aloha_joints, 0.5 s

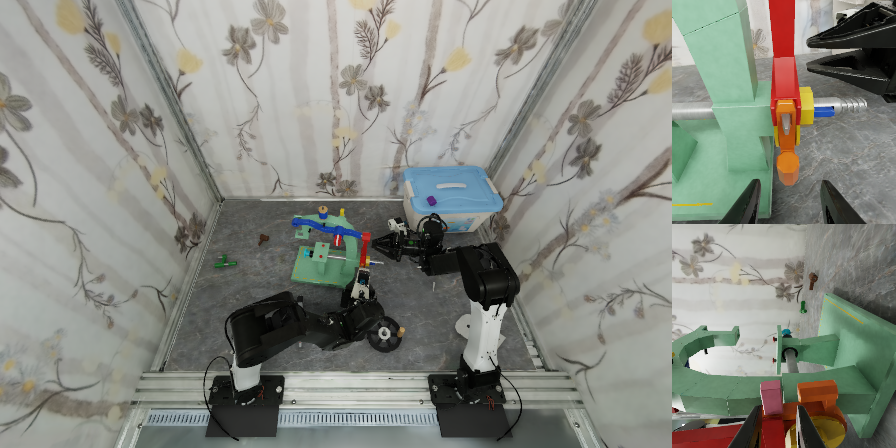R joints 9 120 57 51 -72 76, 407 -79 131, 15 99 -6, 4 -7 -100, 23. L joints -67 106 44 33 -54 -23, 282 -21 98, 94 -17 -28, -19 -98 -3, 41. Camera -126 60 897, 63 0 -78, 0 -100 0
[-1.178, 1.857, 0.763, 0.582, -0.936, -0.401, 0.43, 0.165, 2.094, 0.988, 0.892, -1.263, 1.321, 0.24]

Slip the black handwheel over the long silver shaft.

[-1.086, 1.621, 0.424, 0.965, -0.721, 0.137, 0.43, 0.209, 1.695, 1.008, -0.158, -1.063, 0.974, 0.24]
